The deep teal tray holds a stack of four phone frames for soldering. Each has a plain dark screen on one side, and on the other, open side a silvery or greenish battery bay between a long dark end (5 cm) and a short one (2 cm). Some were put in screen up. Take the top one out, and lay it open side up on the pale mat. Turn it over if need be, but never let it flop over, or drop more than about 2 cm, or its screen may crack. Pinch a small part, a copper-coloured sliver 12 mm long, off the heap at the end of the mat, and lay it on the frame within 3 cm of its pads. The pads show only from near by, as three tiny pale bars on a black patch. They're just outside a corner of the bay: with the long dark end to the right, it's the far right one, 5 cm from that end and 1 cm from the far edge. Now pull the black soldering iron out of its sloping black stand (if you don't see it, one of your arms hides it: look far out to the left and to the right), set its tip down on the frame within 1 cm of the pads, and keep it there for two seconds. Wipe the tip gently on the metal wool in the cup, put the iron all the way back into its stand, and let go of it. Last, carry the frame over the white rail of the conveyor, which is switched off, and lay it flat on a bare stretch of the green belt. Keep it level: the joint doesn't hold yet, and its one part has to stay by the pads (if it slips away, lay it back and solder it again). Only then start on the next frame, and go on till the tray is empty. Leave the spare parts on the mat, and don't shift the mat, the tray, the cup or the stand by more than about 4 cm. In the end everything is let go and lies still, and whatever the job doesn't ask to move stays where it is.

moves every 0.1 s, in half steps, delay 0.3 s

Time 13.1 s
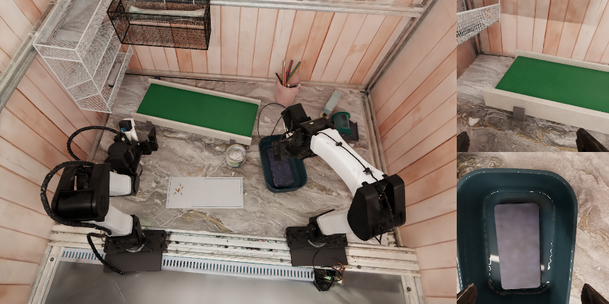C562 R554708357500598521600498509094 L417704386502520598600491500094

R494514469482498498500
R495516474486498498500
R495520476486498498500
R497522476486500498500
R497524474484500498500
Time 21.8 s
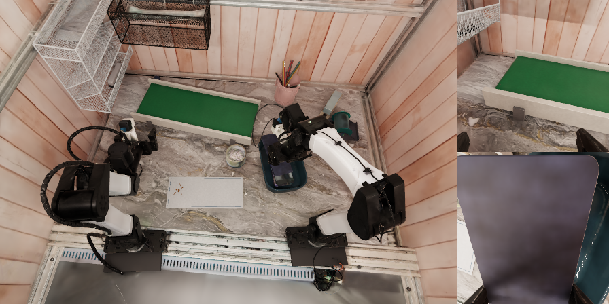C562 R543706352478597513594518528071 L417704386502520598600491500094

R439458516535472534490 L576470496507540495500
R435458514537470536490 L584464497507546495500
R443460513532474532490 L574466499507540495500
R439454512536472534490 L582458496509544495500
R435448514539470537490 L586452493511548495500
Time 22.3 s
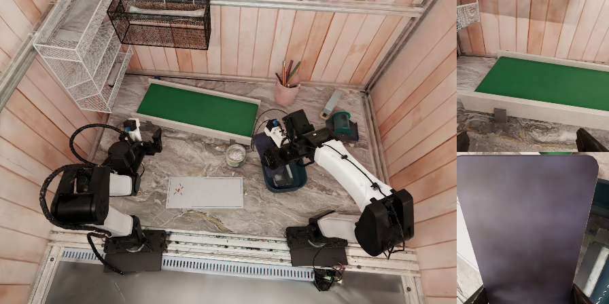C562 R535704351459589521584528546071 L425703386515520597599489487094

R443452513536474534490 L574458495510542497500
R439446512537472538490 L577452488512544497500
R433440512541470541490 L582450482512548497500
R427436509546464545490 L593444472514554496500
R422432508548462548490 L596440466516558496500
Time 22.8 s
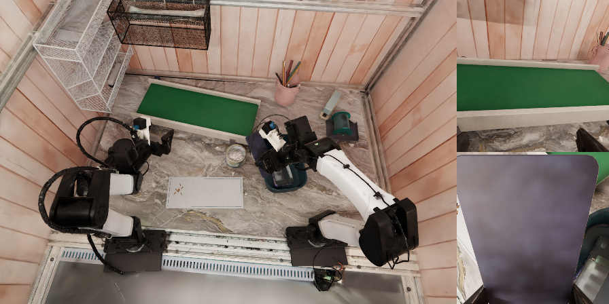C562 R529702351444579525573533559071 L438699384538517591592486464094

R420424508553460550490 L593440458516560496500
R422420506553460552490 L589442455514560496500
R422414506555460554490 L586442447514560496500
R424410504557460553490 L583442441516560496500
R425412499557460553490 L578444434516560498500
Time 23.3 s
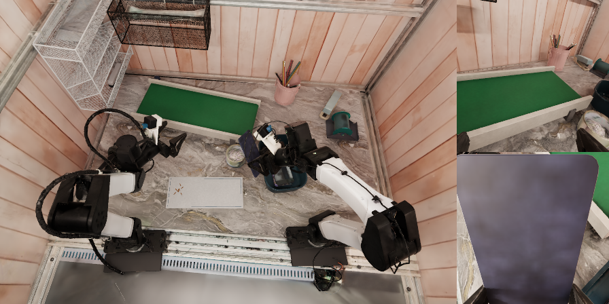C562 R520701351426563526556536574071 L454692379564511576577485438094

R427416497555458552490 L572444432516560498500
R431422495553460550490 L566442429516558498500
R433420492553460550490 L559444426516558496500
R436420488551460550490 L555446423514558496500
R438420486551460550490 L549448421514558496500
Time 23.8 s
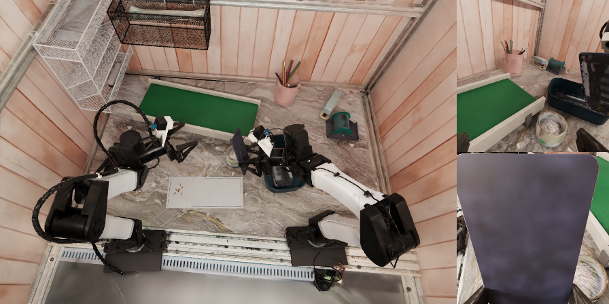C562 R510696351410538521533530589071 L468684370586505551551487415094

R444428485546464547490 L545448426514552496500
R451434482542468543490 L542452432514546498500
R459438481537472538490 L535458443512538499500
R473440481532480530490 L524468463508526499500
R484442484527486523490 L521478477506518499500
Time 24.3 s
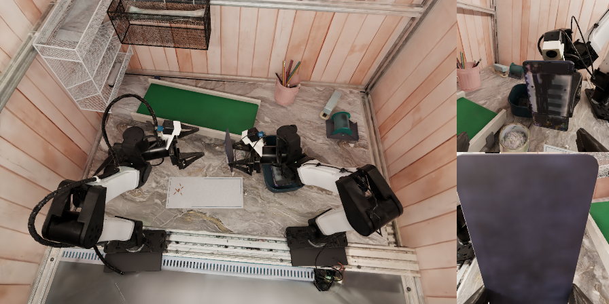C562 R499693351402516507510519598071 L478677357598500522522492403094

R490446487522490517490 L524482485506512499500
R491458489518494514490 L527482489506510499500
R491464491516494512490 L526484495506508499500
R491466491513496510490 L522486501504504500500
R493472493511496509490 L523488503
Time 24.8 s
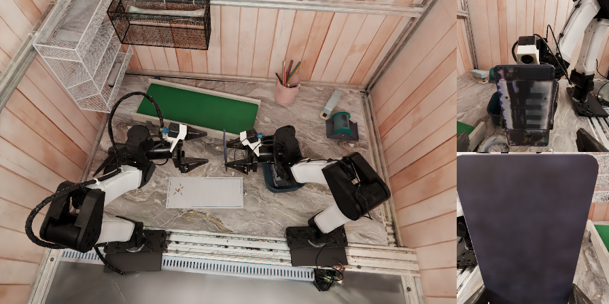C562 R496690350400506500501511599071 L484674350600499508508494401094

R496478497509498507490 L523490505
R498482500507500505490 L519490508504500500500
R498488502504500503490 L513490510
R500494502 L509490511
R500496502 L507490509
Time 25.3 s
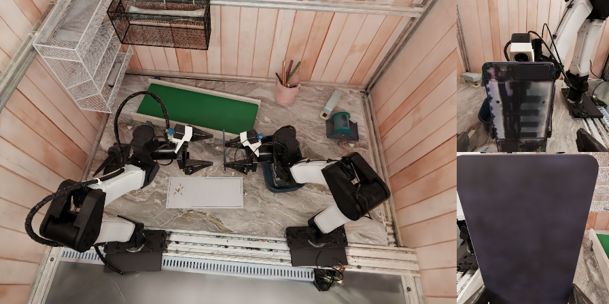C562 R495686349400502498498507600071 L488673348600499504504495400094

L507488507
L505488507
L505488507
L505492505
L502498504
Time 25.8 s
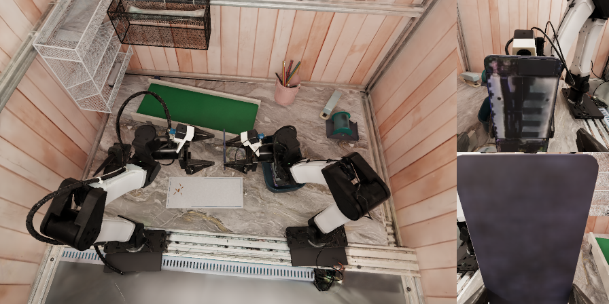C562 R495685348400500498498505600071 L488673349600499505504494400094

hold
hold
hold
hold
L510500503
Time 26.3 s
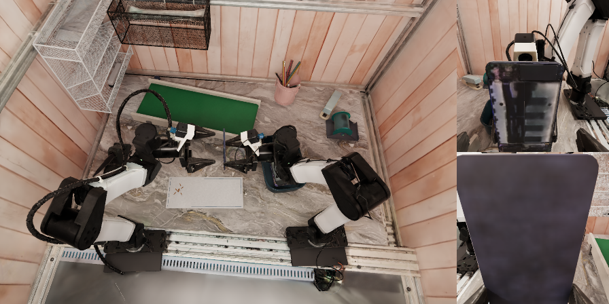C562 R495685349400500498498505600071 L489672349600499505504496400094

L523500505500498500500
L521500503
L521500503
L517500504
L519502504
L512502502
L512500502
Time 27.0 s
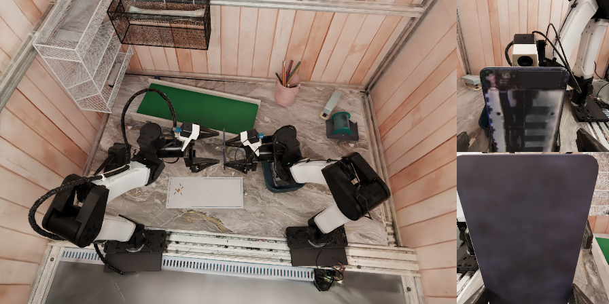C562 R495685349400501498498506600071 L492672350600499505504496400094

L514498500
L518498500502502500500
L516500500
L510500501
hold
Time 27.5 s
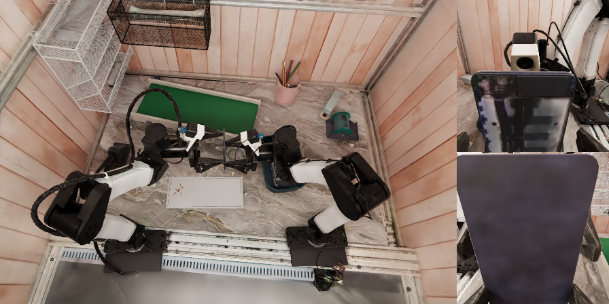C562 R495685349400501498498506600071 L496673350600499505505496400094

hold
hold
hold
L500498498500500498464
L500498498500500498464
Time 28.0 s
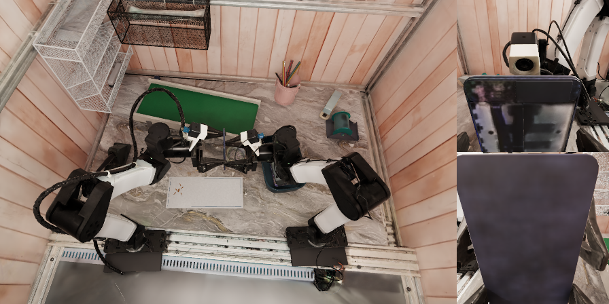C562 R495685349400501498498506600071 L497673350600499504504496400094

L500498500500500498481
L500498500500500498489
L500498500502500500489
L498498500502500500489
hold
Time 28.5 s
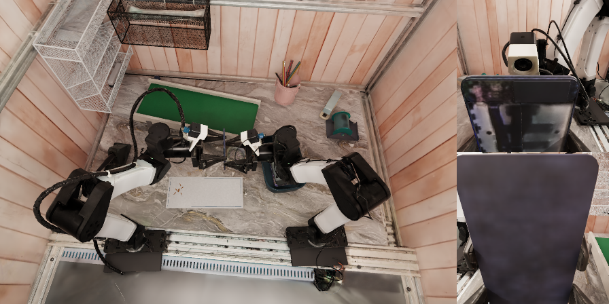C562 R495685349400501498498506600071 L497673350600499504504496400071

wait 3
R498500500502500500523
R498500500502500500523
R500502500500500500517
R500514498
R500520498493500495500
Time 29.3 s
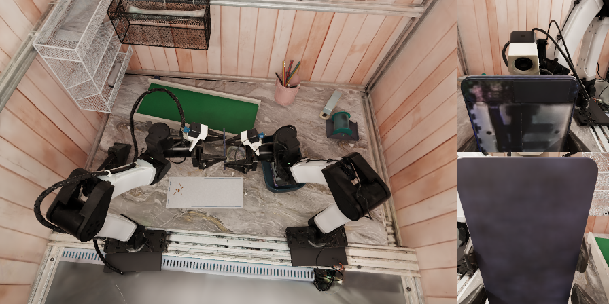C562 R495684349400500498498504600084 L497673350600499504504496400071

R500522498493500495500
R523532493487496492500
R545542488482494488500
R571544491480500484500
R587534499480510484500
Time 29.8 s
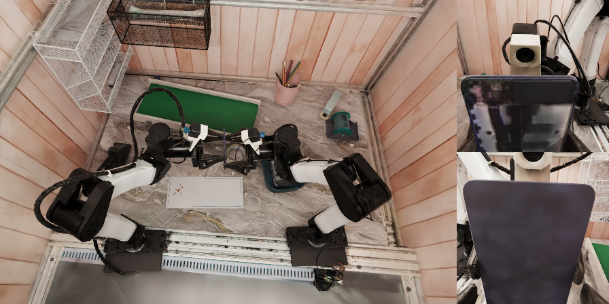C562 R495683349400499498498502600093 L497673350600499504504496400071

R580522498484510486500
R566528494477514479500 L497516494500498516490
R555538491466518472500 L493536491498498532490
R547542490462522467500 L488548485498500547490
R544540498461526465500 L488552485501500554490
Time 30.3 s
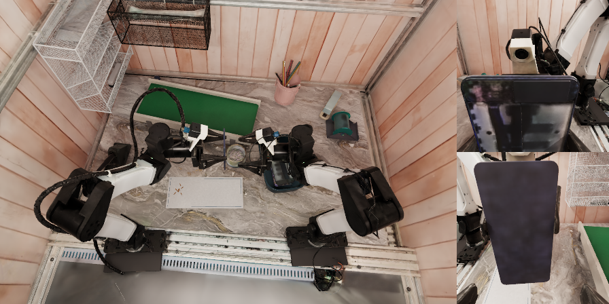C562 R508686351400506504505508600093 L497673350600500504504496400071

R541542505461528463500 L485564480497502559490
R543546505459530461500 L482578472494504563490
R545546502459532461500 L476578471494504565490
R546542500461532461500 L474572469496504563490
R546538500463532462500 L474566471496504561490
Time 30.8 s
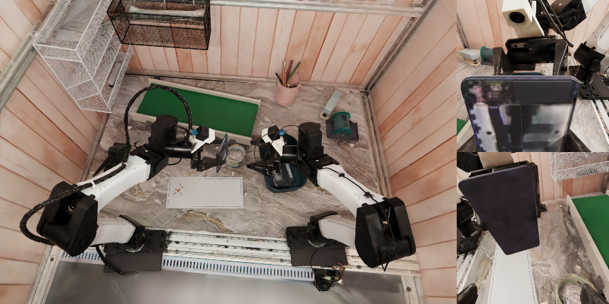C562 R516689350404524515521521596093 L497680349596526506507499400071

R547534502465534462500 L475564475496502561490
R547532502465534462500 L475562477493502559490
R548530500465534462500 L475560479495500559490
R548530500463534464500 L475556479495500557490
R548530498463534464500 L475554481495500557490
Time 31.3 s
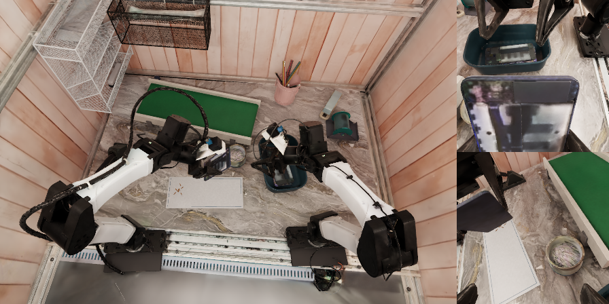C562 R523694351416548525543531585093 L494692345580560505506501400071

R546530494463534464500 L476552483495500557490
R544532495461534465500 L474550483495500557490
R543532493461534465500 L473550481495500557490
R544532495461534465500 L471548479495498557490
R543528493463534464500 L473548479495496557490
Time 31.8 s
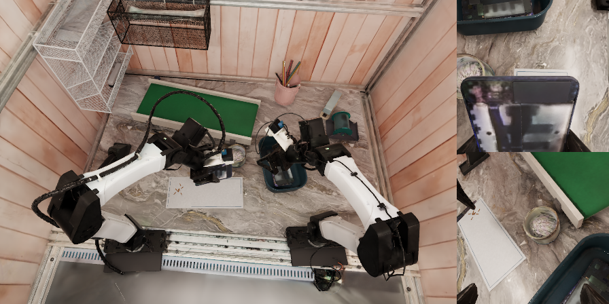C562 R531698353434569530565532569093 L492703342555583504504503400071

R543526493465534464500 L473548481495496557490
R543524493465534464500 L476556483497494555490
R541524493465532466500 L478562483497494553490
R543524493465532466500 L477572481496494545490
R543524491465534464500 L478576485495494537490
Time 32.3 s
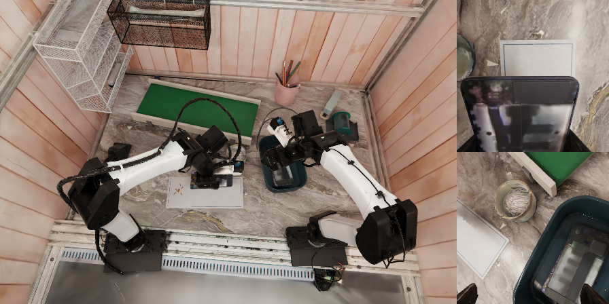C562 R538701353456586526582527550093 L492713339526596504499504400071

R547524488465534462500 L476576487495494527490
R547522486467534464500 L476572489496494519490
R540518485474528471500 L476558487496494515490
R535520488474526473500 L480538486496494513490
R531522494474524473500 L484520488495494511490
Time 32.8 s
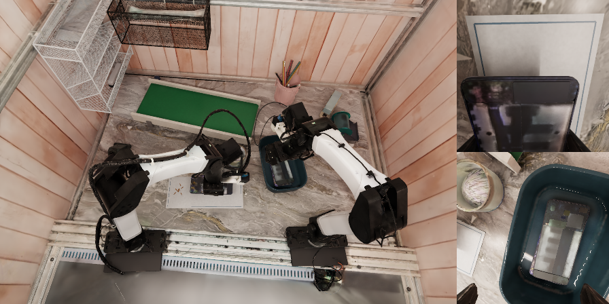C562 R544705354478596515594517530093 L491726337507600504498504400071

R524518495479520478500 L484514486495496511490
R519522490484514482500 L480514484493496511490
R516520484488510487500 L478514483493496511490
R514520486489508489500 L478516483491496511490
R514526484487506490500 L478514483491496511490
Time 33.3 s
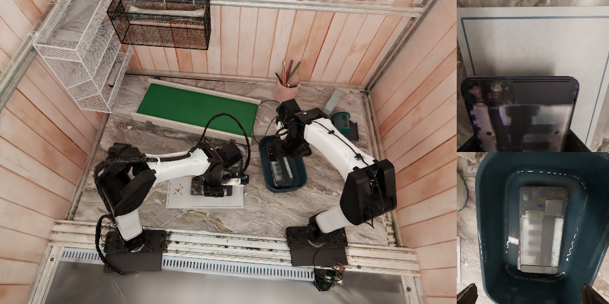C562 R548709355493600506599506516093 L491730338506600505498505400071

R514530482485506490500 L482512486493498509490
R514532480487506490500 L487506490495498507490
R514532480487506492500 L491502493
R514526482489506491500 L496500497
R510518485489504493500
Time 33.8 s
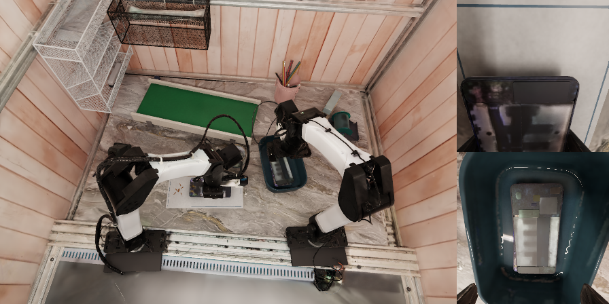C562 R549711355496600504599503513093 L489732337503600503500503400071

R510514485491504493500
R510514485491504493500
R510512485491504495500
R510512485491502495500
R508512485491502495500
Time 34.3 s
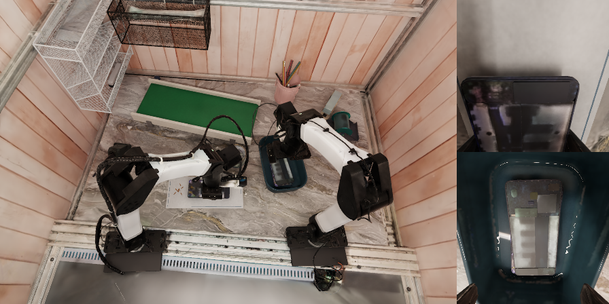C562 R550713355497600502599502512093 L488732336501600502500502400071

R508508487493502495500
R505504491
R503502494
R501500496
hold
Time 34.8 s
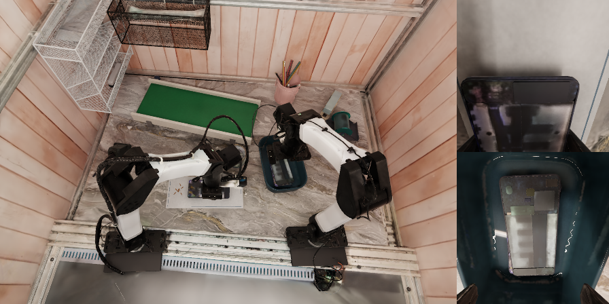C562 R551714354499600500599501510093 L488732336501600501500501400071

hold
hold
hold
hold
L502504502
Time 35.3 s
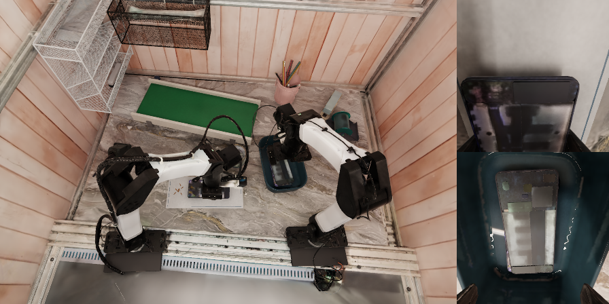C562 R551714353500600499599500510093 L488732336501600501500501400071

L504510501
L502516502
L502518502
L502514502
L502510500
L502506502502500498517
L502504502502500498517
L500504500502500500512
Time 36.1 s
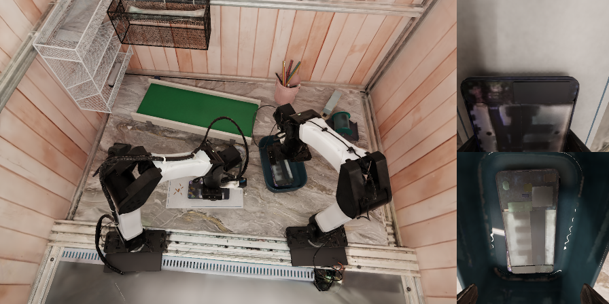C562 R551714353500600499599500510093 L488735336500600501500501400071

hold
hold
hold
L513476508503498494500
L526452517507498489500
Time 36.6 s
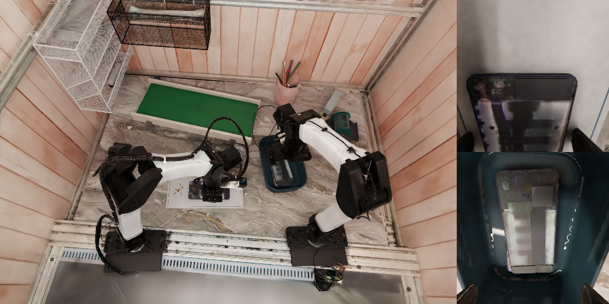C562 R551714353500600499599500510093 L488735336501600502500502400086

L516426516509488489500
L501404512507480489500
L466418502505468491500
L437442496500458498500
L418470492496450502500
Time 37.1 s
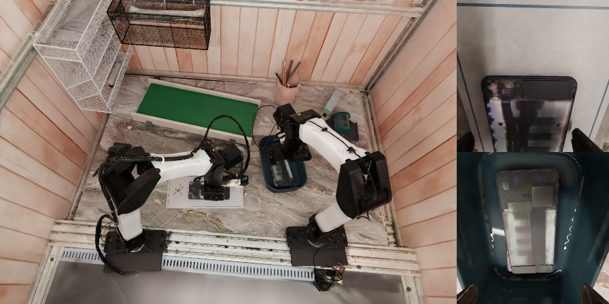C562 R551714353500600499599500510093 L490731337503600504502504400086

L406488490493444505500
L410490489495444505460
L414486491496446502460
L419484494498446500460
L417486494496446500467
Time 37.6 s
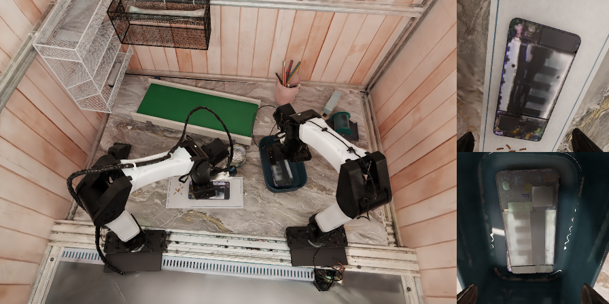C562 R551714353500600499599500510093 L478723337503600505526504404077

L416488492496446502476
L420490492496448502492
L445490493498462500500
L451498494498466500500
L457502495500470500500
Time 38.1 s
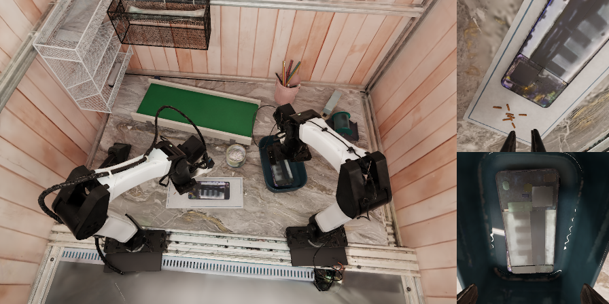C562 R551714353500600499599500510093 L461722336501600504557503418014

L453508496500470500500
L468502500502476498500
L482506504502484498500
L493508505502492498500
L494514503502494498500
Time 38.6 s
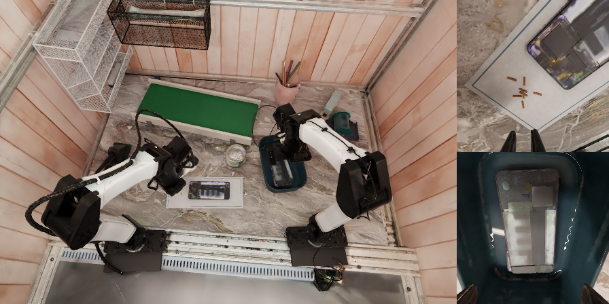C562 R551714353500600499599500510093 L451723335499600502572503431014

L494514503
L494516503500494500500
L497514504
L497514504
L497510504
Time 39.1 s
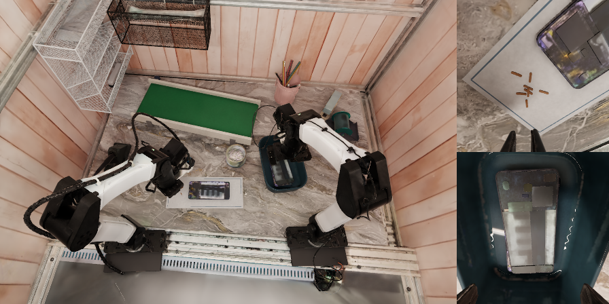C562 R551714353500600499599500510093 L449726334499600502574503433014

L497504504
L497502504
L497500504
L496500502
L496500502
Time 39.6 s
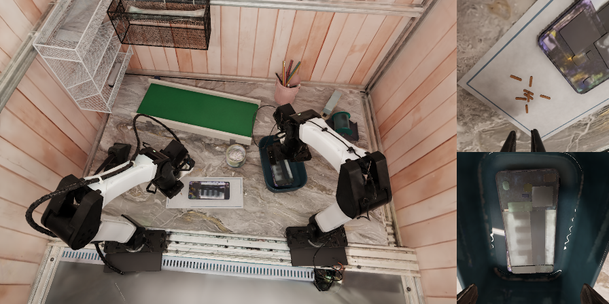C562 R551714353500600499599500510093 L449728334499600502575503434014

L496500502
hold
hold
hold
hold
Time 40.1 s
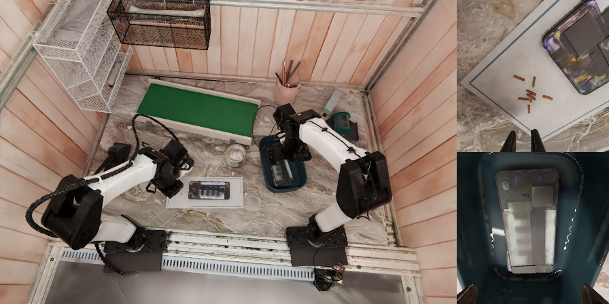C562 R551714353500600499599500510093 L448728335499600502576503435014

L506512501
L510522503502500498500
L512524502
L510522503
L510518503
L510518501
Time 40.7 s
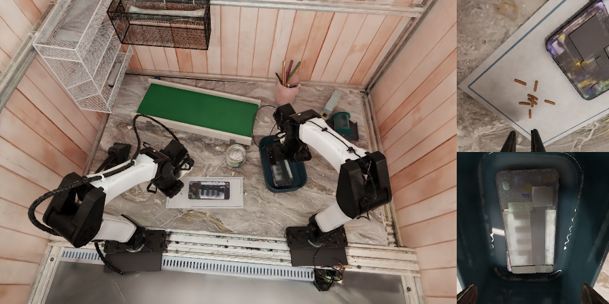C562 R551714353500600499599500510093 L448730335498600502577503436014

L508514499
L508512497
L505514495
L505516493498504500500
L505514493
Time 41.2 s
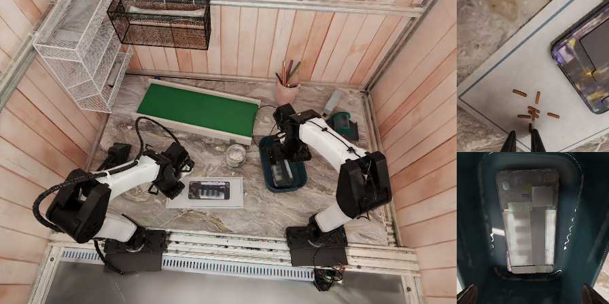C562 R551714353500600499599500510093 L448734335499600503577503437014

L506508497
L506506497
L506506497
L508506497
L508506497
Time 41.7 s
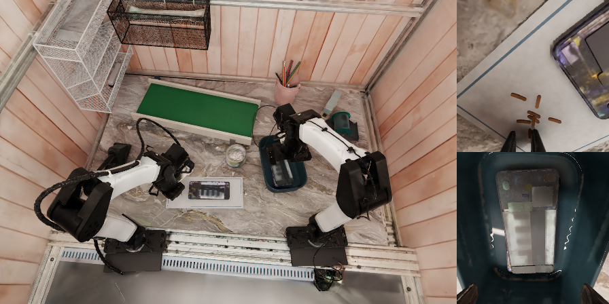C562 R551714353500600499599500510093 L448735335498600502577503437014

L506506497
L506506497
L506506497
L506506497
L506506497
L506506497
L506506497
L506506497
L510486503502504498500
L515466510504504498500
L510434503504504498500
L503404496504504498500
L497428488
L492466481
L489502477493504505500
L492512481493504505500
L492514483494504503500
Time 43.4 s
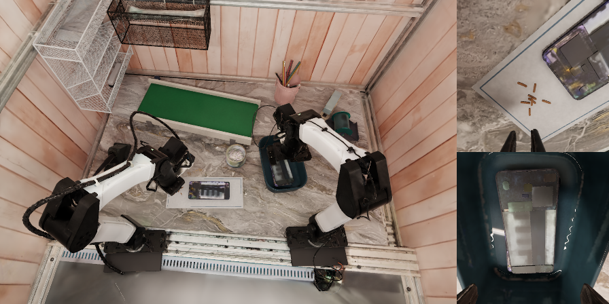C562 R551714353500600499599500510093 L450725337501600507577503436014

L494516487
L497514490
L501508496
L504502500
hold
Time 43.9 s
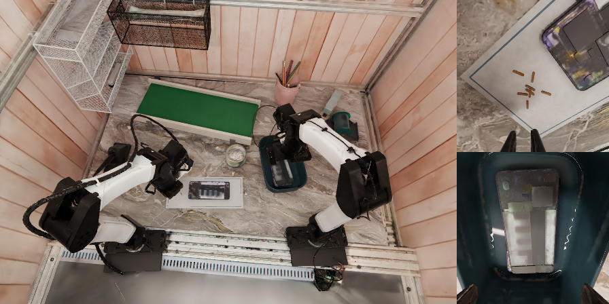C562 R551714353500600499599500510093 L448727333498600502577503436014

hold
hold
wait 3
L506510503
L511520509
L511524511
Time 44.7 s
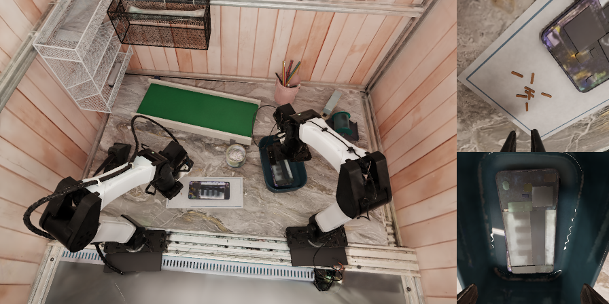C562 R551714353500600499599500510093 L448728333499600503577503436014

L509524509
L507520509
L507520505
L506514503
L504514501
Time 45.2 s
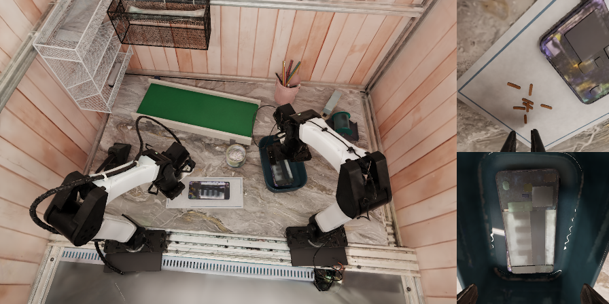C562 R551714353500600499599500510093 L449732334498600502576503435014

L502516500
L500520496
L500516498
L500508502
L502506502
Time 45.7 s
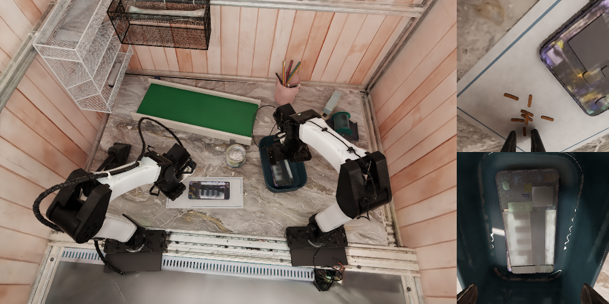C562 R551714353500600499599500510093 L449734334499600503575503434014

L502506502
L502506502
L502506502
L502506502
L502506502
L502506502
L502506502
L502506502
L502506502
L502506502
L502506502
L502506502498498500495
L502506502498498500495
L500506502500498500495
L498506502500498502495
L498506502500498502495
L496506500
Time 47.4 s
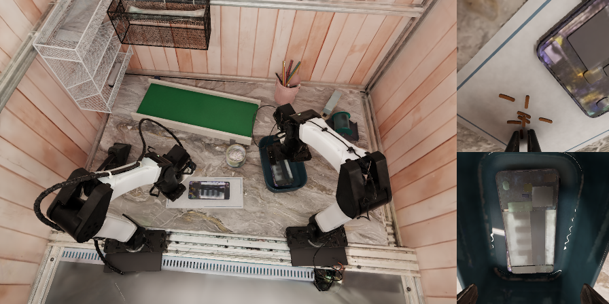C562 R551714353500600499599500510093 L450735334499600502575502434007

L496506499
L496506499
L506486513504496500508
L513466527509494495500
L525444521508494497500
L536424514508494497500
L556428497504496500500
L564444482498494502500
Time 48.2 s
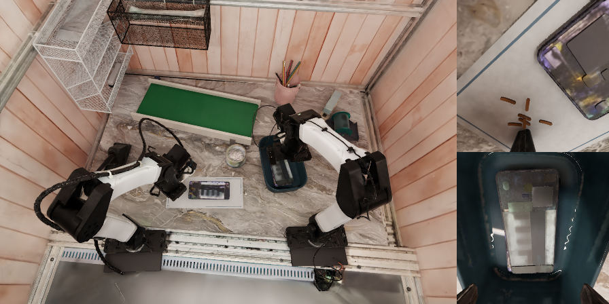C562 R551714353500600499599500510093 L451734335500600504576502435001

L565458476495494507500
L568470479495492507500
L566474484495490507500
L561474488499490504500
L543476493498490502500
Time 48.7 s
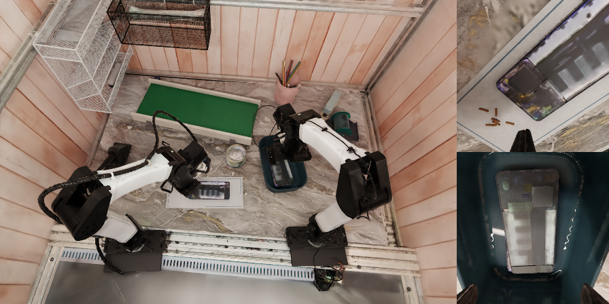C562 R551714353500600499599500510093 L465726335502600506574502433001

L526492495500492502500
L513506494499492504500
L512514497499494504500
L510510499
L506506503
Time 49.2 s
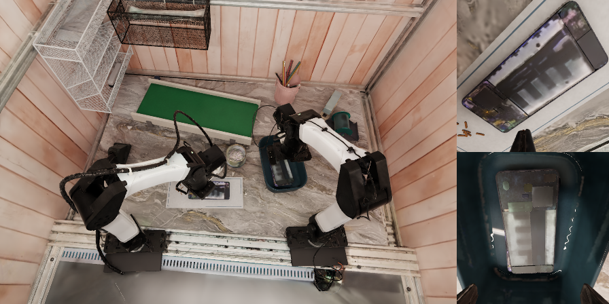C562 R551714353500600499599500510093 L475725333501600504575502434002

L502504502
L498508500
L496512497
L494512497
L496510499500498502500
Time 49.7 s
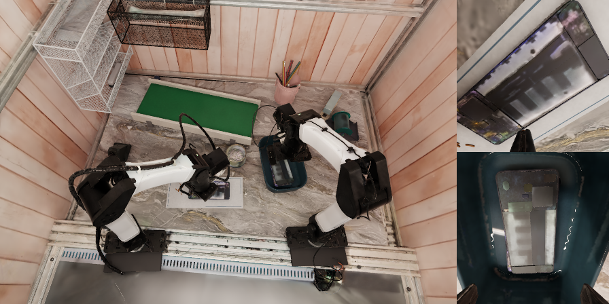C562 R551714353500600499599500510093 L477729332500600503575502434002

hold
hold
L498494500
L496492499
L496492499
